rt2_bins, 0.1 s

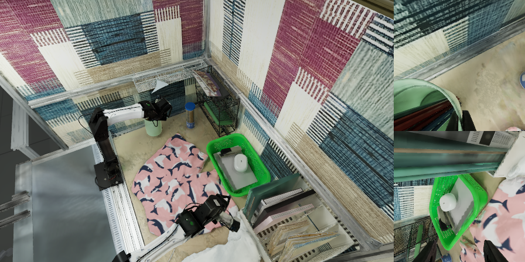R 441 -215 233, 79 18 -59, -53 -29 -80, 53. L 375 445 182, 27 61 -74, 88 -47 -6, 7. Camera 199 -425 1152, 27 54 -80, 90 -44 0

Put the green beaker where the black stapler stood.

0 128 128 128 128 128 128 111 127 129 123 128 128 127 255
